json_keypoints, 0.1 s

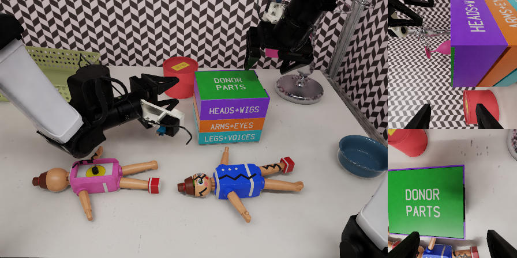R 380 -210 201, 36 17 -92, 7 -99 -15, 81. L 375 -7 137, 58 -81 -2, -1 1 -100, 51. Camera -157 -24 480, 76 -5 -65, -4 -100 3
{"right": {"points": [336.7, -230.0, 310.5, 377.0, -160.0, 208.4, 384.0, -259.7, 192.9]}, "left": {"points": [305.4, 90.2, 139.4, 374.7, -6.9, 101.8, 375.7, -7.8, 172.6]}}

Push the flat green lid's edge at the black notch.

{"right": {"points": [336.6, -228.1, 312.4, 374.6, -156.9, 210.4, 381.1, -255.4, 193.3]}, "left": {"points": [306.9, 86.2, 138.7, 374.5, -12.0, 101.4, 375.6, -13.0, 171.1]}}
